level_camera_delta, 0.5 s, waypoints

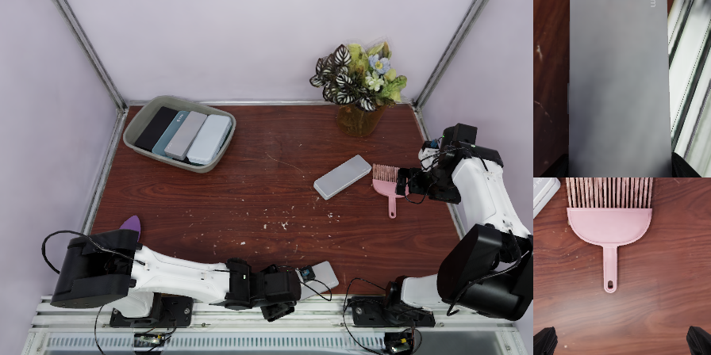R 402 703 390, 5 97 25, 98 0 -19, 94. L 37 808 154, 41 89 17, 36 1 -93, 69. Camera 846, 0 85 53, 100 0 0

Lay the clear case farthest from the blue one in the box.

R500500500500500500501 L379445654497470495480
